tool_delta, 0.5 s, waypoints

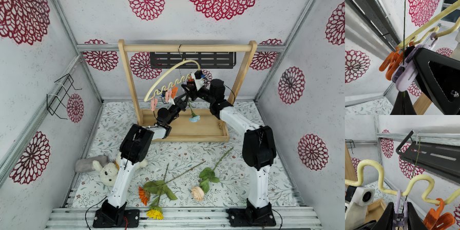R 69 569 680, -79 2 61, 61 -3 79, 20. L 83 624 666, 63 -43 65, 32 -62 -72, 1. Camera 891, 0 77 64, 100 0 0

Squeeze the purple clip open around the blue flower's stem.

R501500500500500500497 L499500497500500500499
